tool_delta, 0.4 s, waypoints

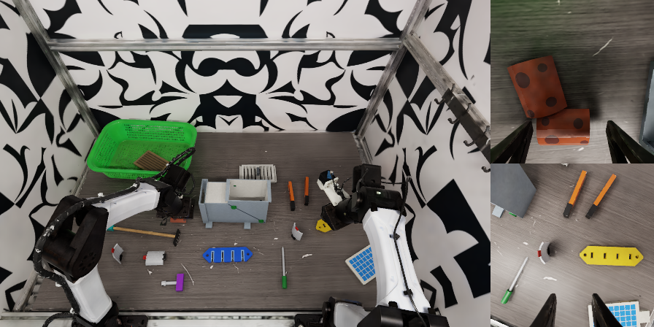R 248 709 371, -18 91 38, 90 0 43, 32. L -217 860 456, 2 96 27, 100 -1 -4, 72. Camera 884, 1 79 62, 100 -1 0

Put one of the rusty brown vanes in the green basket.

R501500500500501500499 L492494506501498500501
